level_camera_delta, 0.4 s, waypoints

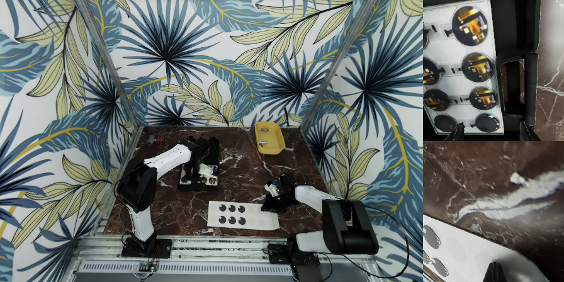R 257 856 320, -50 86 4, 86 50 -5, 0. L -72 782 453, 4 100 7, -16 7 -99, 49. Camera 870, 0 75 66, 100 -1 0

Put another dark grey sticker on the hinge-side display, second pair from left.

R505508492496500496500 L619510389489509489501
